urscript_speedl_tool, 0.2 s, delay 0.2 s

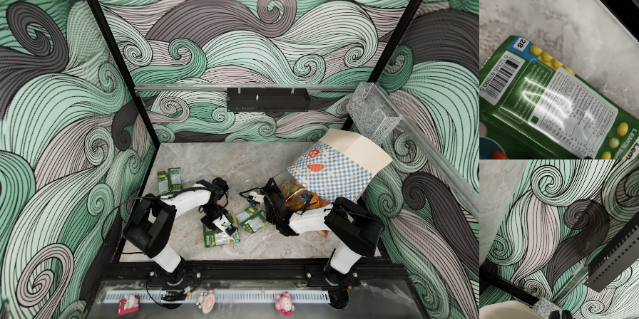R 146 716 495, 9 11 99, -52 -84 14, 3. L -83 831 324, 20 95 -24, -71 -3 -71, 29. Camera 887, 0 76 65, 100 0 0

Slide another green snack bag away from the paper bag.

speedl(in_tool([0.000, 0.000, 0.000, 0.00, 0.00, 0.00]), a=5) # right
rq_move(255) # right
speedl(in_tool([-0.006, -0.001, 0.019, 0.00, 0.00, 0.00]), a=5) # left
rq_move(175) # left
